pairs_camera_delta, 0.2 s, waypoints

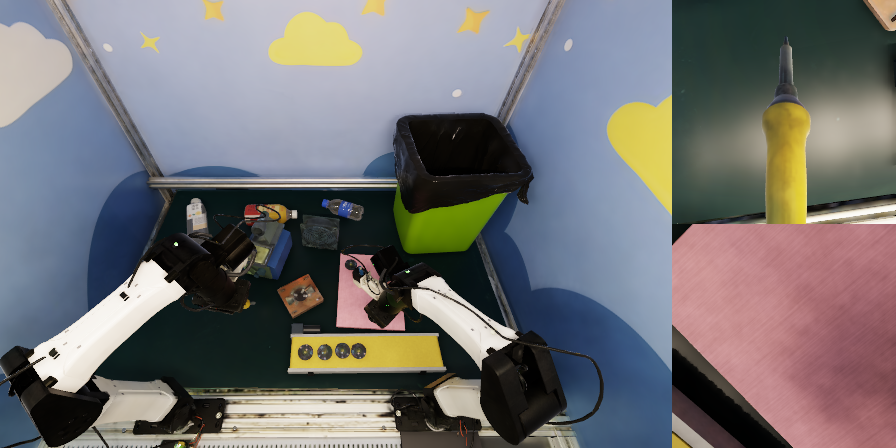R 115 232 830, -19 49 85, 70 -54 47, 53. L -233 184 708, 2 52 85, 98 14 -10, 14. Camera 879, 1 -64 -77

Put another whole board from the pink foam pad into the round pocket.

R: position x=+14 y=-41 z=+22 rotation rx=+1.5 ry=+2.1 rz=+4.3 grip=+1 | L: position x=+0 y=+0 z=+0 rotation rx=+0.0 ry=+0.1 rz=+0.0 grip=-14
